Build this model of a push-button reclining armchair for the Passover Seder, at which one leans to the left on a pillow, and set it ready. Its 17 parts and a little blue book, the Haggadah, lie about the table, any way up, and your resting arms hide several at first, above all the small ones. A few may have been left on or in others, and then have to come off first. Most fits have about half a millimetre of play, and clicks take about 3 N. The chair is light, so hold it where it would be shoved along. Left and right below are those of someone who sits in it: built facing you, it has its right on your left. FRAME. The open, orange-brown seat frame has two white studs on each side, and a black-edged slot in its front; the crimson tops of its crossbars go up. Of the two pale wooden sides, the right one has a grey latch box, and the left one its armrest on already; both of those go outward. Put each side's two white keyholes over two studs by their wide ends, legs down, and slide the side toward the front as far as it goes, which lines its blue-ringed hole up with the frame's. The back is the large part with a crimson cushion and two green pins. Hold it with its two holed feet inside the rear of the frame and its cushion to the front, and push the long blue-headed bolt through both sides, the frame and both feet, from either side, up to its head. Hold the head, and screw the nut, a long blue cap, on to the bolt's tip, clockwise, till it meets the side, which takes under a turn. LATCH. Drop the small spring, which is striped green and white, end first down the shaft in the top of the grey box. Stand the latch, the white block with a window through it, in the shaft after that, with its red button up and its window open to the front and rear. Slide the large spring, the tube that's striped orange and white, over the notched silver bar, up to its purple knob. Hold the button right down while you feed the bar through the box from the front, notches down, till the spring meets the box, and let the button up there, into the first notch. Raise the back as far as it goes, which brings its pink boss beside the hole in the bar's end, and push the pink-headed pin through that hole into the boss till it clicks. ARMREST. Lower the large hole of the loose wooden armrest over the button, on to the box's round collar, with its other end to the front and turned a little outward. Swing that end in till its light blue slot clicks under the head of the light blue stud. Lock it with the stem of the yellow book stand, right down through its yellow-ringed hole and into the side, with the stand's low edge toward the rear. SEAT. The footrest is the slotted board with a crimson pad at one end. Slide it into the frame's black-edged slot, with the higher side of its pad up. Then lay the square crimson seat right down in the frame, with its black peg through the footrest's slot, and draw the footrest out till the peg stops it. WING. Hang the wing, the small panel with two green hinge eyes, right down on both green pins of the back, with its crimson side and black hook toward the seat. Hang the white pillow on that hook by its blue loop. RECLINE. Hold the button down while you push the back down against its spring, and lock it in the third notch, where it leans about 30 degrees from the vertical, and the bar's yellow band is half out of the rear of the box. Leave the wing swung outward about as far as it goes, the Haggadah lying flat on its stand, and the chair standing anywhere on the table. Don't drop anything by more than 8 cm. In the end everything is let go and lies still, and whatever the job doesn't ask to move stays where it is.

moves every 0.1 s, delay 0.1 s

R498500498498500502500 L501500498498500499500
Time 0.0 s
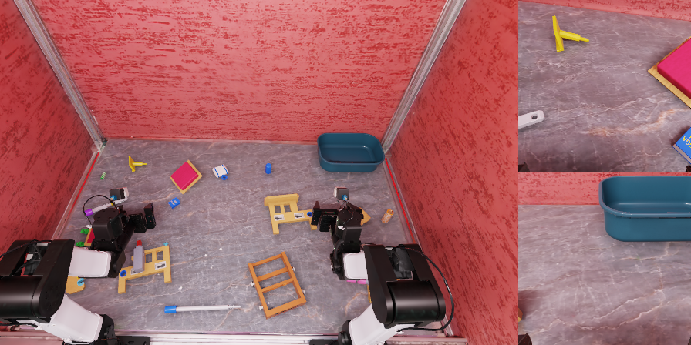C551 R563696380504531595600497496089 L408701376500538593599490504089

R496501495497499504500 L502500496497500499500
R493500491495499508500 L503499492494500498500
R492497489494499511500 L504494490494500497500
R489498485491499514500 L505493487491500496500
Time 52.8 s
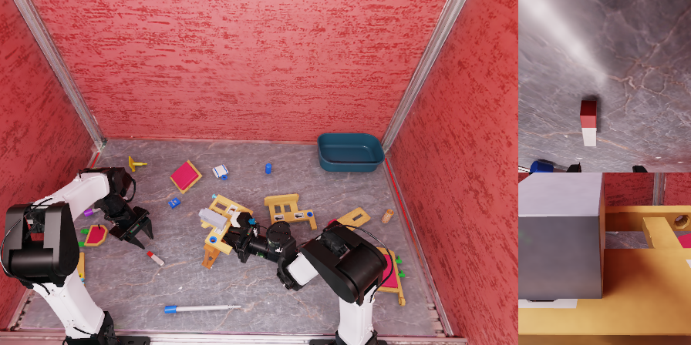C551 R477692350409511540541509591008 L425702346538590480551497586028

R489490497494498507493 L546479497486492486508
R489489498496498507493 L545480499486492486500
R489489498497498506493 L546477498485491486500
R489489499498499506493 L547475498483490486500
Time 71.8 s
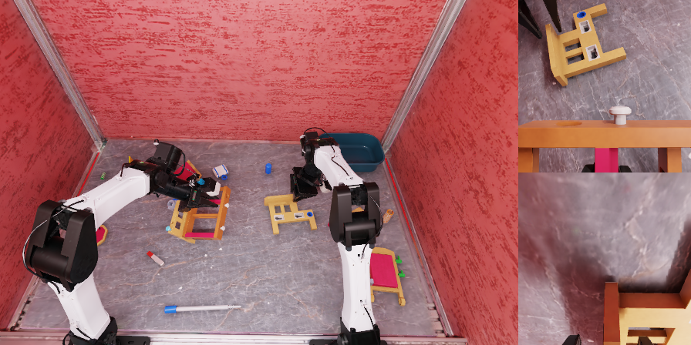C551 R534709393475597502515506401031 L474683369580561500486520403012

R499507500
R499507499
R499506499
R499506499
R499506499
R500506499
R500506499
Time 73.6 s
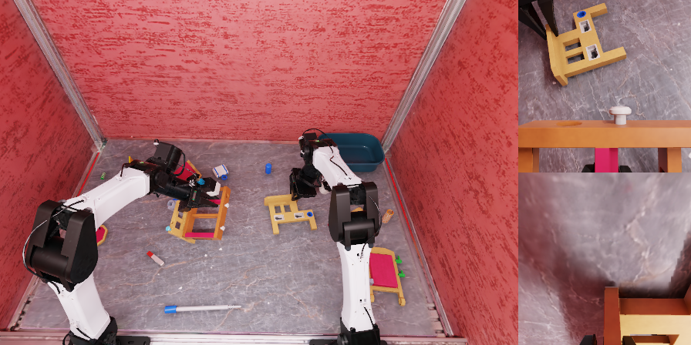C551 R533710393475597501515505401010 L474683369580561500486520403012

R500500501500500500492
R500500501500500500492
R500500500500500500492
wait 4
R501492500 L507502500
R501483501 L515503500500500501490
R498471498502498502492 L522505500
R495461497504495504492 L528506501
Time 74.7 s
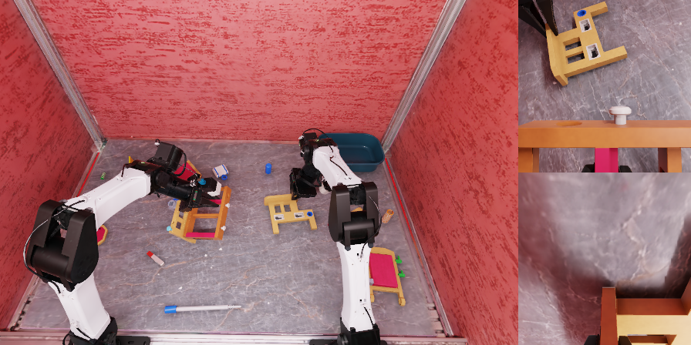C551 R533709393475597500515504401008 L475683369579561500485520403012

R492455491508490506492 L526505502
R487445487512486509492 L521503505
R482435484517482512492 L512501506
R478430484520480515492 L506499506
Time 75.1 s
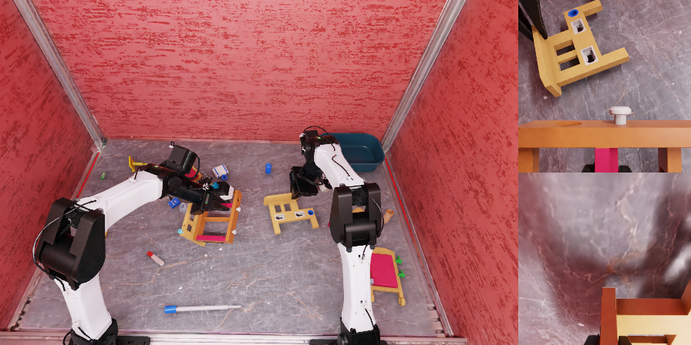C551 R533706391474596499520505402008 L482686368579562499484519403012

R476433485521478516492 L504498504
R476439485521477516492 L503498503
R476444484521477516492 L503498502
R476446483521477516492 L503498501
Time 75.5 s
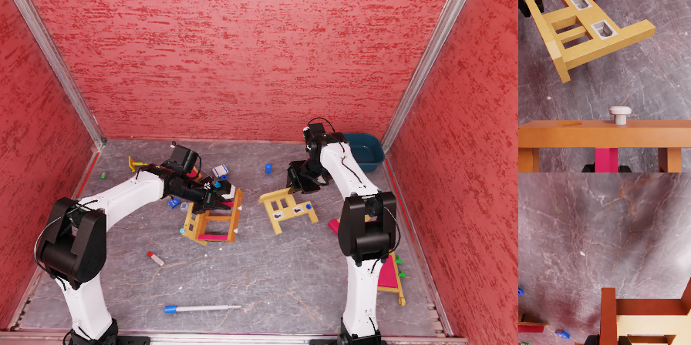C551 R528690385463592507535522409008 L483686369579562500485519403012

R475446483522476516492 L502499501
R475446483523476517492
R475449483523476517492
R475451482523476517492
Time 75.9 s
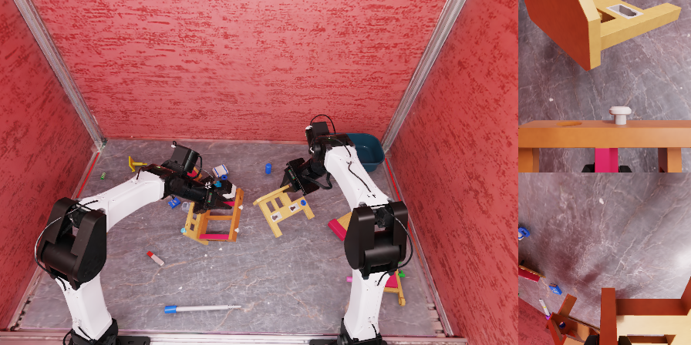C551 R521680379449585512550540423008 L484685369579562501486520403012

R475454482523476518492
R475456481524476518492
R475459480524476518492
R475460481525476519492
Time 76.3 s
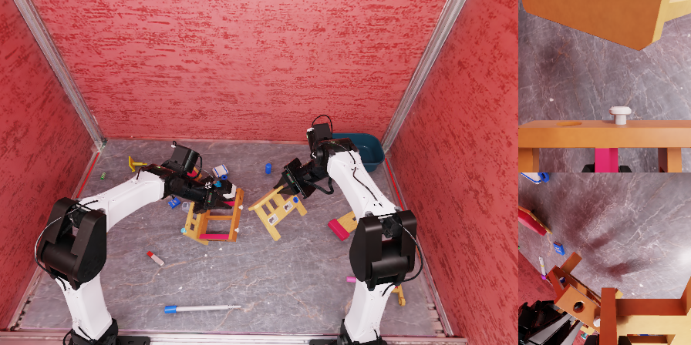C551 R516674374437577512558556441008 L484685369579561501486520403012

R474461481525476519492
R475463481525476519492
R475465480526476520492
R476467479526476520492
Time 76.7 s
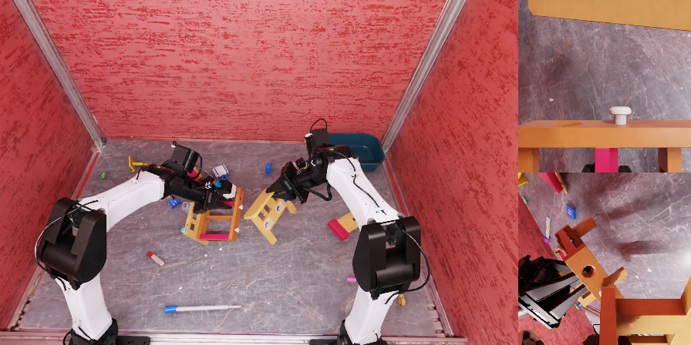C551 R510671369426567508560570462008 L484685369579561501486520403012

R476469479526476520492
R477469480526476520492
R478470481525477520492
R481471482523479519492
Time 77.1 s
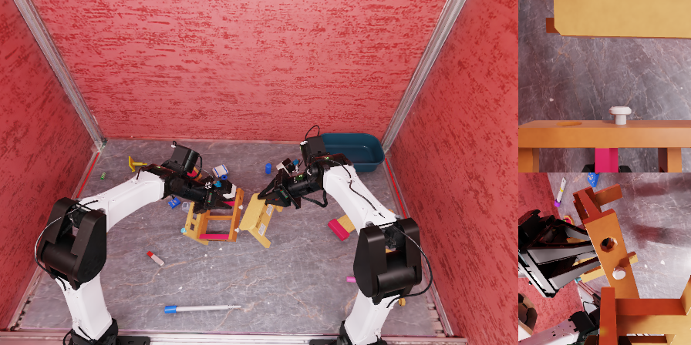C551 R504671363418557502556581485008 L484685369579561501486520403012

R486471486519485516492
R487473488517487515492
R487475489516488514492
R488474490515490513492
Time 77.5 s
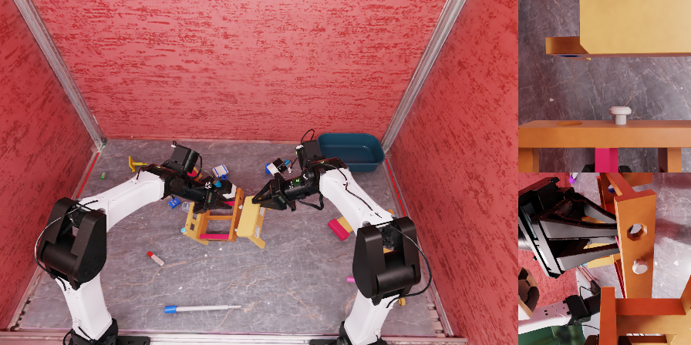C551 R500671361414551497551586501008 L484685369579561501486520403012

R488476492512492511492
R489477495510494510492
R488478497509496509492
R488480498508496508492
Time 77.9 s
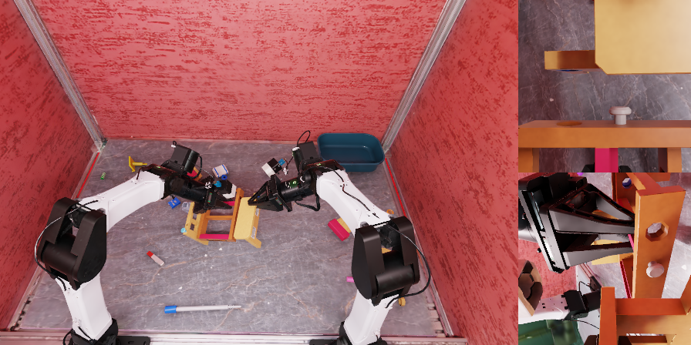C551 R498671359413548495548587507008 L484685369579561501486520403012

R490480497507497508492
R493480498506497507492
R495480498506498507492
R496480498506498507492
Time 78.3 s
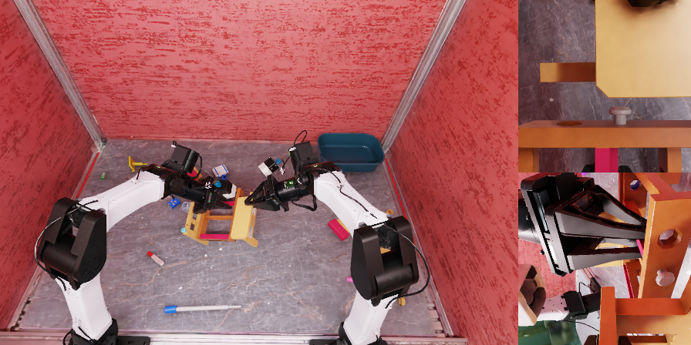C551 R496671360412547495547588510008 L484685369579561501486520403012

R497480497506498507492
R497480497505497507492
R497480496505497506492
R498482497505498505492
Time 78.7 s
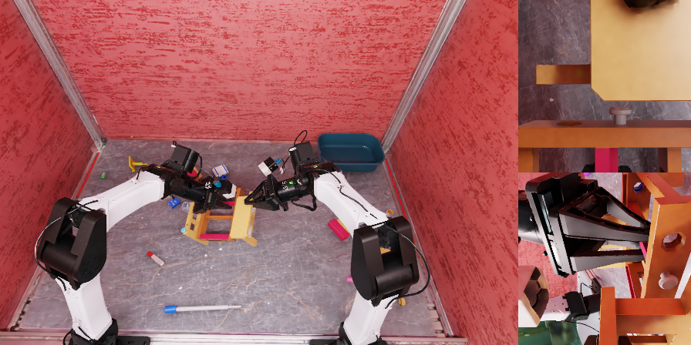C551 R495670360411546495545589511008 L484685369579561501486520403012

R499486498504499504492
R499491499503499502492
hold
R500503501
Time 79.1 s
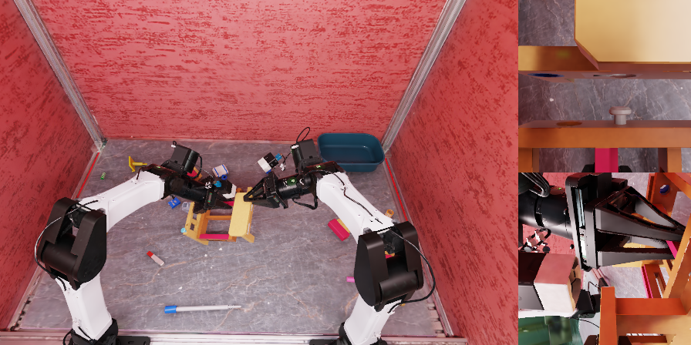C551 R495665359409542496541590516008 L484685369579561501486520403012

R500503501
R500503501
R500503501
R500503501
R500503501
R500503502
R500503502
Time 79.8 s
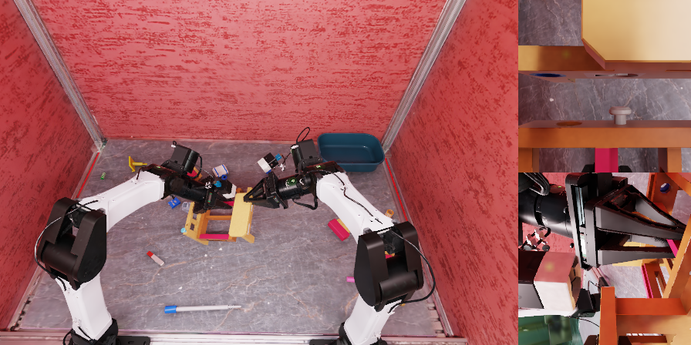C551 R495665359409542495541590516008 L484685369579561501486520403012

R500503502
R500504502
R500503501
R500502501
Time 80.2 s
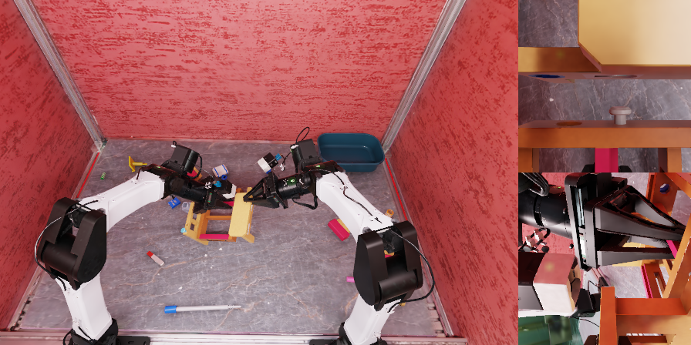C551 R495665359409542495541590516008 L484685369579561501486520403012

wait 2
R498502501
R497502502
R495503503
R495504504500501501492
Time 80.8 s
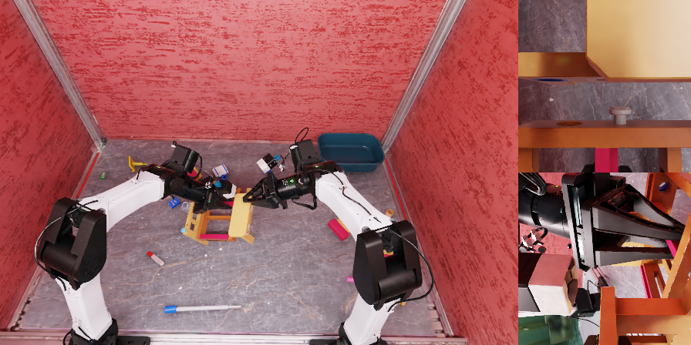C551 R494666359410542495541590515008 L484685369579562501486520403012

R494503506
R495503506
R496504504
R498504503
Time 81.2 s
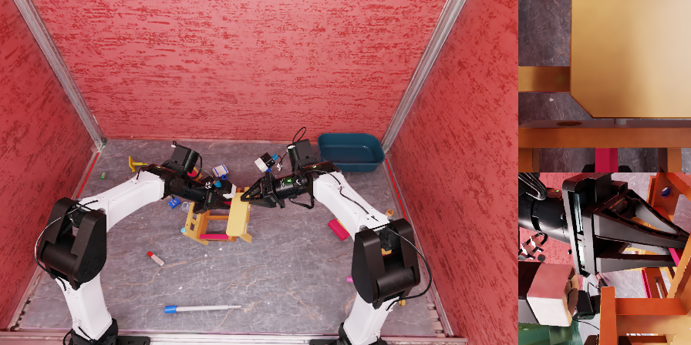C551 R493666360409542495540590516008 L484685369579562501486520403012

R499503502
R500503502
R500503501
R500503501
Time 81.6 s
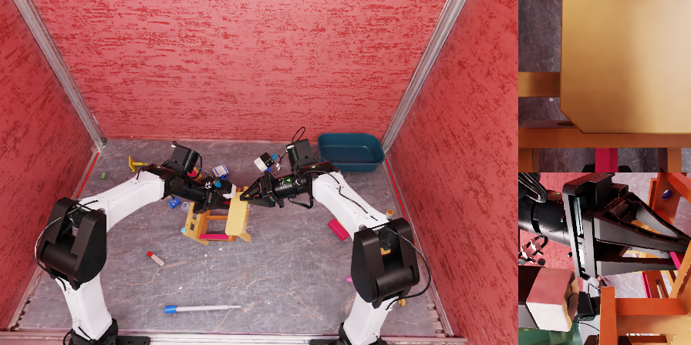C551 R492666360409541495540590516008 L484685369579562501486520403012

R500504500
R501504499
R501504499
R500502499
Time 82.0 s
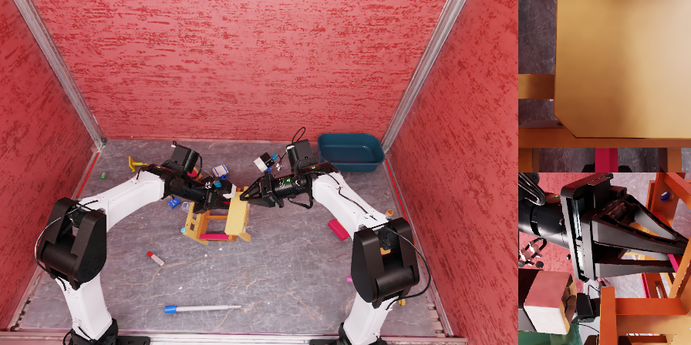C551 R492667361409541496540590516008 L484685369579562501486520403012

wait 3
R499501499
hold
R499501498
hold
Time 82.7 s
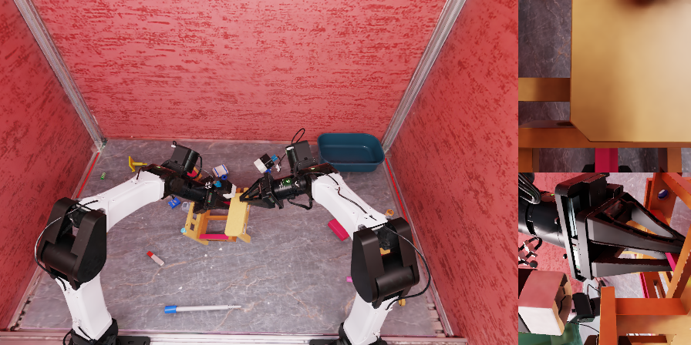C551 R492667360409542495541590515008 L484685369579562501486520403012

R499500500501499500492
R498498500
R497498500501498501492
R497498501500498501492
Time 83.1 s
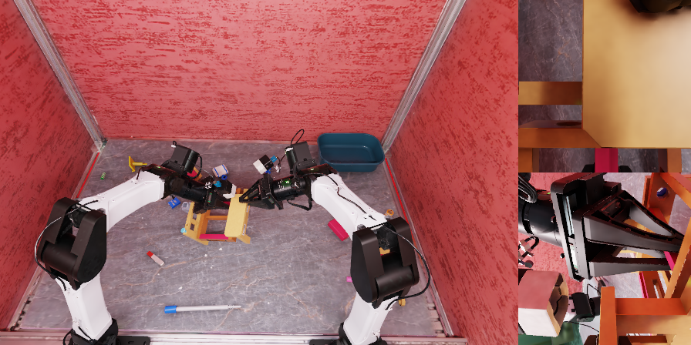C551 R492668360409542495541590515008 L484685369579562501486520403012

R497498502500499501492
R497496502
R497494502502501501492 L501498500
R496494501503501501492 L501498500
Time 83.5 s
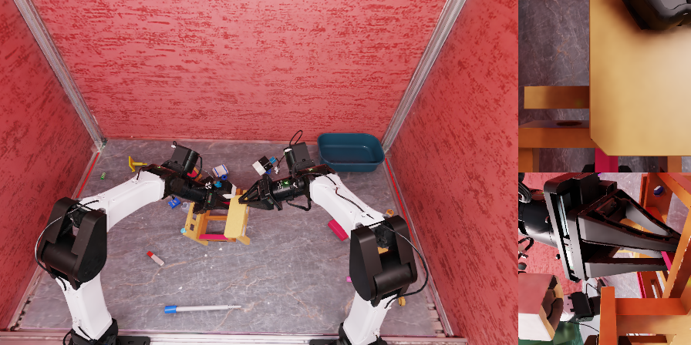C551 R491669360409542494541590513008 L483686369578562501486519403012

R496494501504501501492 L501498500
R495494500504499501492 L502498499
R495493500504498501492 L502497499
R495493500504498502492 L502497499
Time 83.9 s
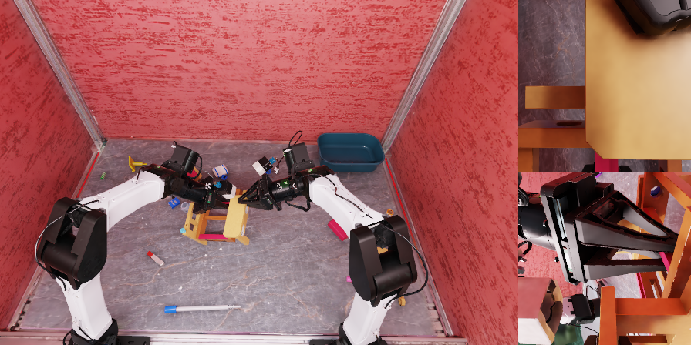C551 R491670360410542495541590512008 L483686369578563501486520403012

R494493501503498502492 L502497499
R494493501503498502492 L502497499
R494493501503498502492 L502497499
R494493501503498502492 L502497499
R494493501503498502492 L502497499
R494493501503498502492 L502497499
R495493500503499502492 L503497498
R496493500503499502492 L504497498
